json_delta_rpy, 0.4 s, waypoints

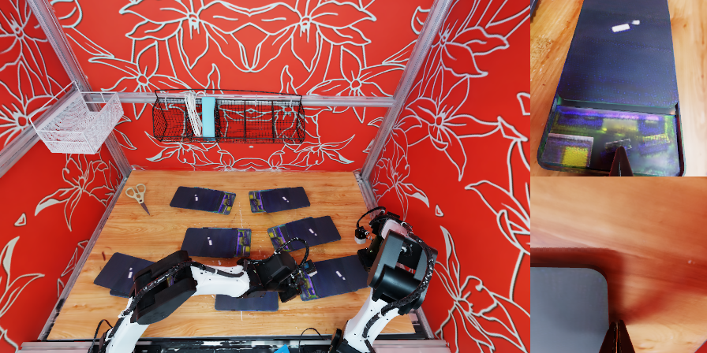R 260 -461 16, -7 -2 -100, 20 -98 0, 0. L 205 -212 19, 20 -70 -68, -96 -27 0, 0. Camera -120 -68 860, 70 -2 -71, -1 -100 3

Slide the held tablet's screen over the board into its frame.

{"right": {"position": {"x": -8.6, "y": 30.0, "z": 2.1}, "rotation": {"roll": 4.9, "pitch": 2.9, "yaw": 0.1}}, "left": {"position": {"x": 0.8, "y": 4.5, "z": 0.0}, "rotation": {"roll": 0.9, "pitch": 0.0, "yaw": 0.9}}}
